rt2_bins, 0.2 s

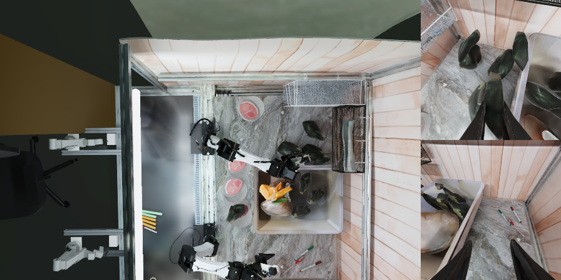R 339 -337 260, 88 16 -44, 17 -99 -1, 60. L 482 197 208, 67 29 -69, 37 -93 -3, 23. Camera 44 358 2020, -1 -3 -100, 100 -2 -1

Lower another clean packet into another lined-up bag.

0 128 128 128 128 128 128 94 110 129 151 128 126 112 255
